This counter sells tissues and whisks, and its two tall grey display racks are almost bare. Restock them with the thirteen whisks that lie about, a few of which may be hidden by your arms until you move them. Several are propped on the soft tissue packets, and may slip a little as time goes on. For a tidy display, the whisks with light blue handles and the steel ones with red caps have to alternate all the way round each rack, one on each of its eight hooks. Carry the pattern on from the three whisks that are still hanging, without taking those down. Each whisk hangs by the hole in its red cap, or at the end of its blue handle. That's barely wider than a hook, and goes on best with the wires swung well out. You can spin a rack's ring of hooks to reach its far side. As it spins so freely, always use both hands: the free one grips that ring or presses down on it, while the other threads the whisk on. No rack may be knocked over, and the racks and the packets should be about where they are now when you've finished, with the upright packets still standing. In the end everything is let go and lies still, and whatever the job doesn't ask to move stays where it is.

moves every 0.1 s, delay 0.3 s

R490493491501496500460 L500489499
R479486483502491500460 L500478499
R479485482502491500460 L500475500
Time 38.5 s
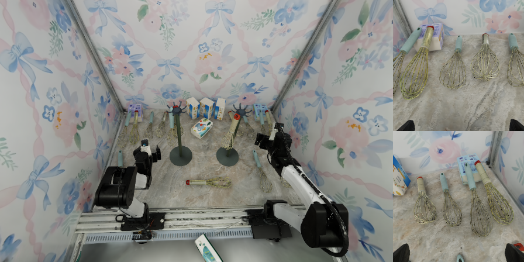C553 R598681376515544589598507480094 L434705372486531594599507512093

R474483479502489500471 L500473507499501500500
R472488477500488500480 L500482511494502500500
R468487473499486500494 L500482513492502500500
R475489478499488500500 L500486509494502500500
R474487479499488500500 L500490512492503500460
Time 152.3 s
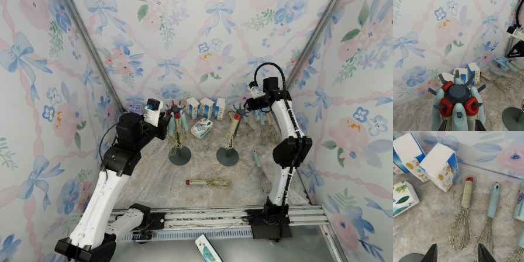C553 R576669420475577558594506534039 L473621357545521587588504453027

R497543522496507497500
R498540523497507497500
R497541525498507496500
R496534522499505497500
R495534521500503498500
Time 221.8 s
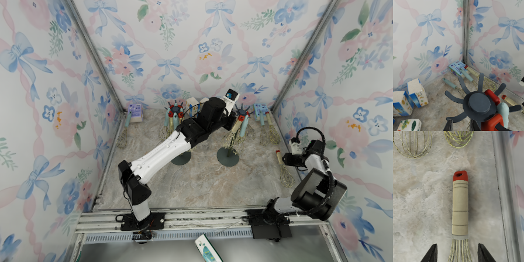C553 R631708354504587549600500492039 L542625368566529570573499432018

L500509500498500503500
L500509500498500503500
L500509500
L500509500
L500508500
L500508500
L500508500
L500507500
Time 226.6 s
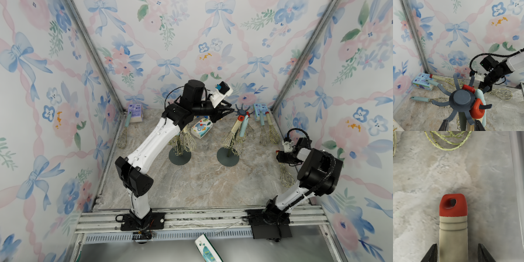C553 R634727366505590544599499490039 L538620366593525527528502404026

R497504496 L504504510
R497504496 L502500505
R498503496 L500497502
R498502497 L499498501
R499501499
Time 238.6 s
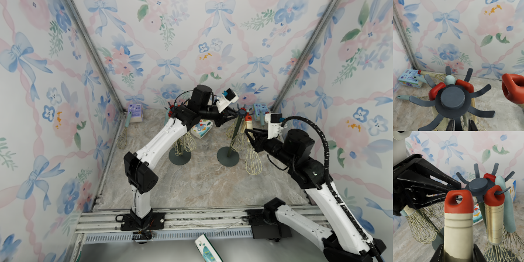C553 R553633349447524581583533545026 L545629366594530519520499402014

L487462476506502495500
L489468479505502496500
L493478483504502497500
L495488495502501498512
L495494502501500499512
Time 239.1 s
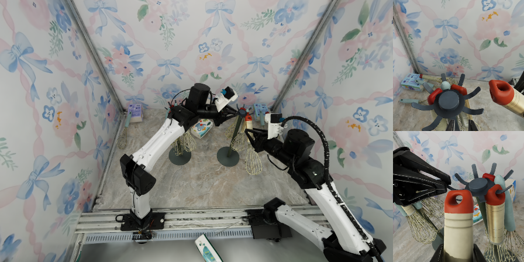C553 R553633349447524581583533545026 L543623363594526520520502402014

L494495506501499499507
L495495506
L495495508
L496496509501499499500
L497498510
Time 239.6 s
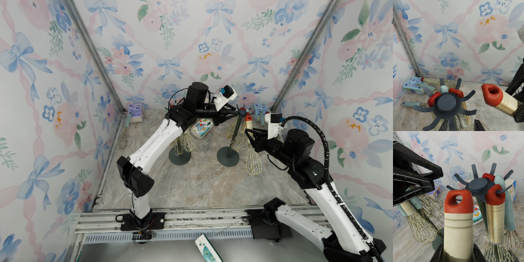C553 R553633349447524581583533545026 L541621362595525520520503402026

L498501511500499500500
L498502512
L498502510500499500500
L498501507
L499500504
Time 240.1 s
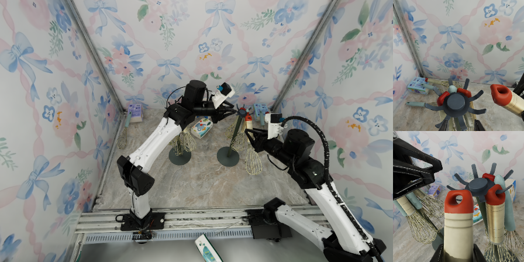C553 R553633349447524581583533545026 L540620365594524522522503403026

L500499503
L500499503
L500499503
L499500502
L499501502
hold
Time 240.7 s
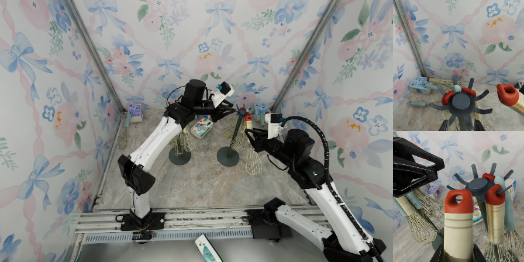C553 R553633349447524581583533545026 L540620367594524523523504403026

hold
hold
hold
hold
L502503505
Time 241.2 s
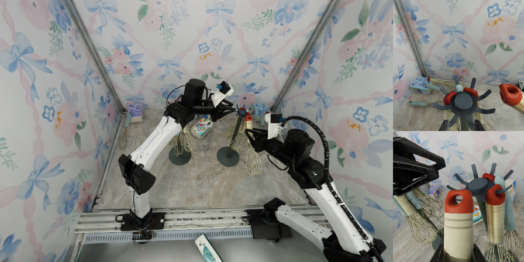C553 R553633349447524581583533545026 L539620368594524523523503403026

L504506511500499501500
L505511512499499502500
L505516511498499502500
L505518509497499503500
L505517508497499503500
L503514507498499502500
L502509504
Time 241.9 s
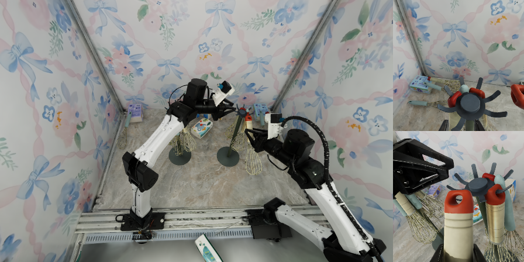C553 R553633349447524581583533545026 L541623371594525523523502403026

L500503502
L499502501
L499502501
L499502501
L499502497500500501488
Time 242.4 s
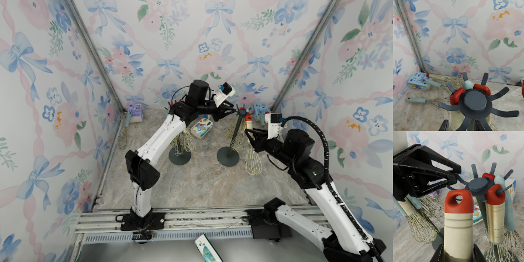C553 R553633349447524581583533545026 L542626372594527523523501403026

L498502493499500501488
L498501490500500501493
L498498487500501501500
L497490486
L497484483503501498500
L497484481503502498500
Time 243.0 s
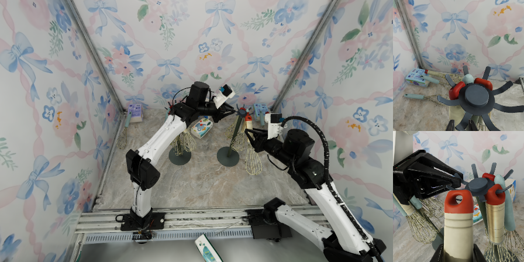C553 R553633349447524581583533545026 L542629373593529522523499403014

L498485481503502499500
L500484485503502498500
L499486487503501498500
L499486487503501498500
L499486487503501498500
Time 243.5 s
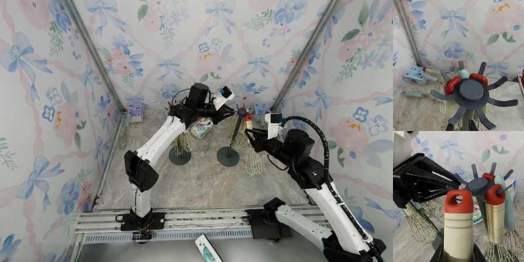C553 R553633349447524581583533545026 L542630371593530521523497403014

L500484488503501498500
L499485490503501498500
L500487492503501498486
L500491495502501498486
L500496500
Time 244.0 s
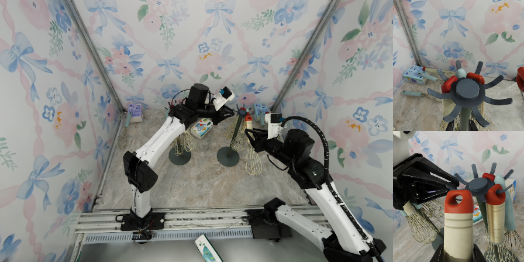C553 R553633349447524581583533545026 L542630369593530521523498403014

L500502503
L501504503
L501504503
L501505503
L501505502
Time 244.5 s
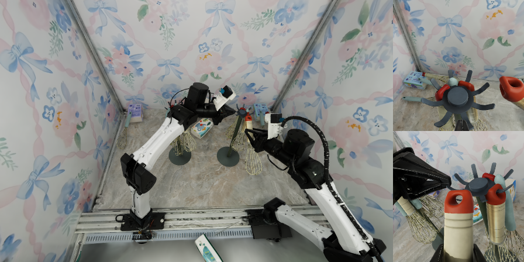C553 R553633349447524581583533545026 L542626367594528521522500402000

L502505502
L502505502
L502506501
L501505502
L501505502
L501506502
L501506502
L501505502
L500503501
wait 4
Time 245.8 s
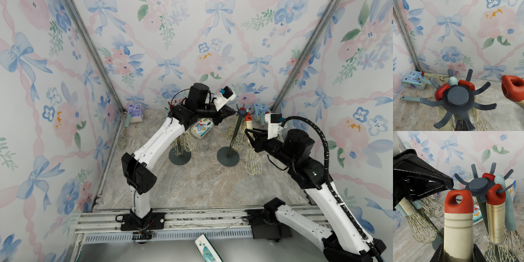C553 R553633349447524581583533545026 L542627367594528520521500402000

hold
L497492497501500499500
L494485493503500498500
L493481491504500498500
L491476489504500497500
L491475493505499497526
L491475497505499497526
L492476500505499497518
L493478500504499497500
L494483503503498498500
L494488506503498498500
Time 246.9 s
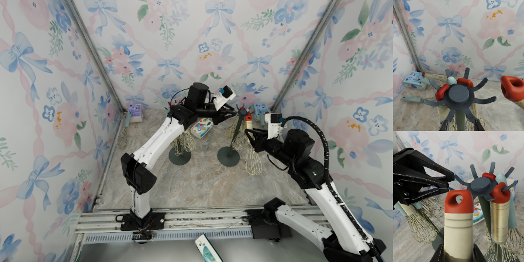C553 R553633349447524581583533545026 L542626367594527521522500402025

L495489508503498499500
L496491508502498499500
L497491506
L497494503
L497495502
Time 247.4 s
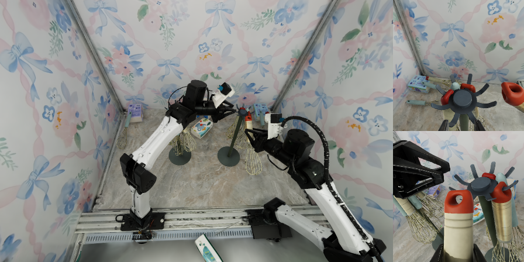C553 R553633349447524581583533545026 L541622368594525523523503403026

L497495502
L497495502
L498496502
L499498501
hold
L500502501
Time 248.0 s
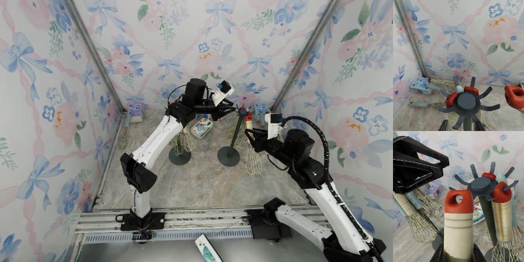C553 R553633349447524581583533545026 L540620369594523524524504403026

L500502501
hold
hold
hold
hold
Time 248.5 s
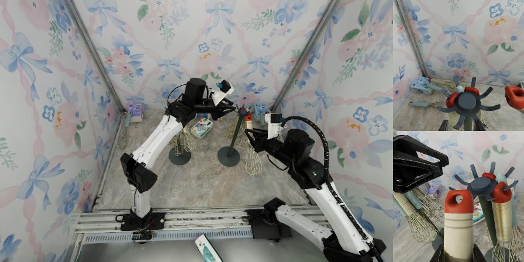C553 R553633349447524581583533545026 L540620369594524524524503403026

L501504502
L503508503499500501500
L505512504
L506515506498500502500
L507517506497500502500
L508518505497501502500
L506513503
L504508501
L503504499
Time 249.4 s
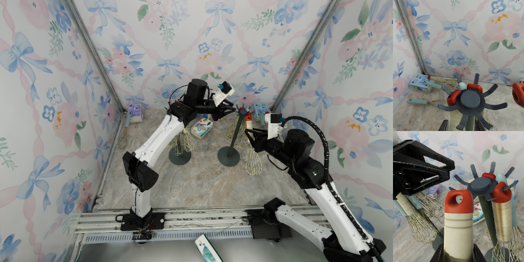C553 R553633349447524581583533545026 L541624371594526523524502403026

L502502498
L502502498
L502502498
L503502494500501500487
L503502491499502500487
L502501488500502500493
